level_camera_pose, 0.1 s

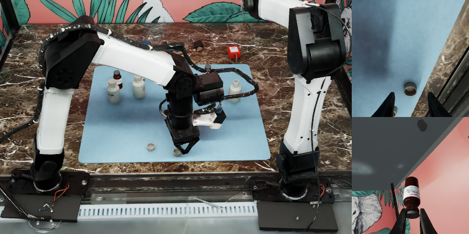R 151 316 1005, -32 -80 51, 51 31 80, 19. L 18 816 690, 3 100 2, 30 1 -95, 45. Camera 862, 0 72 69, 100 0 0
R538579501468420551551531580019 L505704423503600502530501405045

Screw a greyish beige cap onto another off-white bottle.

R542571492474410535552517584000 L502705422498600500530500405046
